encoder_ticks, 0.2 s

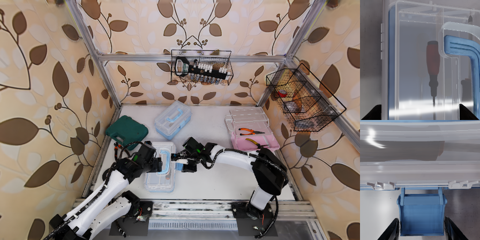R joints 54 101 65 -29 -16 -31, 203 47 68, 2 49 -87, 100 -3 1, 47. L joints -32 48 40 -54 -5 -33, 188 204 128, 45 -18 -87, -1 -98 20, 77. Camera -130 60 882, 64 1 -77, 1 -100 0
2657,3201,2791,1714,1866,1695,47,1682,2595,2509,1437,1993,1675,77

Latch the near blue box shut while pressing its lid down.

2654,3180,2810,1687,1846,1701,44,1684,2602,2483,1400,2004,1677,63
